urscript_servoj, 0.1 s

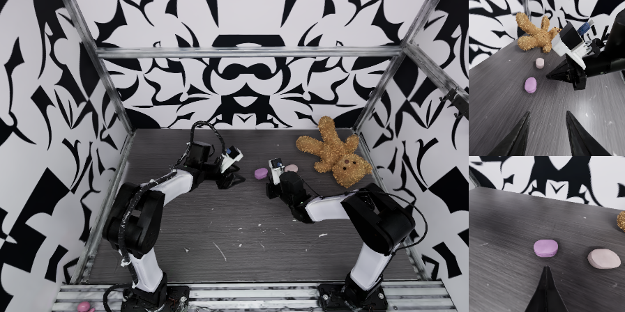R joints 33 104 42 34 11 5, 407 -83 78, 82 30 -48, 34 -94 0, 0. L joints -20 102 62 -2 46 26, 380 42 144, 24 -85 -47, -94 -33 11, 54. Camera -115 73 879, 62 -1 -78, -1 -100 1
servoj([0.5743, 1.8231, 0.7312, 0.5999, 0.1925, 0.0940]) # right
rq_move(255) # right
servoj([-0.3491, 1.7747, 1.0894, -0.0320, 0.7993, 0.4535]) # left
rq_move(108) # left

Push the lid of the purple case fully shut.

servoj([0.5552, 1.9334, 0.9036, 0.4879, 0.1648, 0.0899]) # right
rq_move(107) # left
